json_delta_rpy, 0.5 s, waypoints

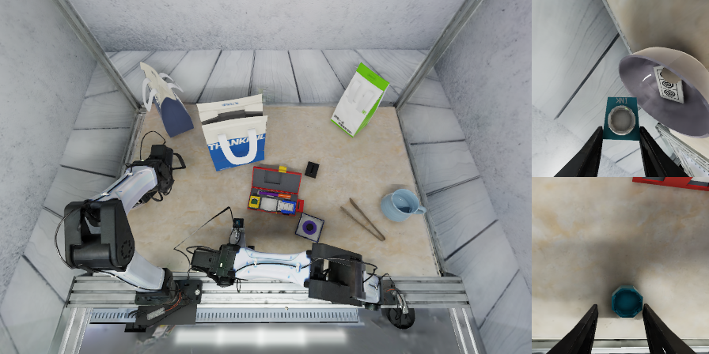R 113 88 26, 31 1 -95, -4 -100 -2, 56. L 301 465 113, 0 88 -47, -52 -41 -75, 44. Camera 0 0 850, 43 0 -90, 0 -100 0

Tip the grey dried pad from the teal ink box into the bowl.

{"right": {"position": {"x": 2.3, "y": -9.5, "z": -10.7}, "rotation": {"roll": -1.1, "pitch": 0.1, "yaw": -0.1}}, "left": {"position": {"x": -1.0, "y": -4.2, "z": 16.1}, "rotation": {"roll": -7.6, "pitch": -36.1, "yaw": 22.2}, "grip": 0.00}}
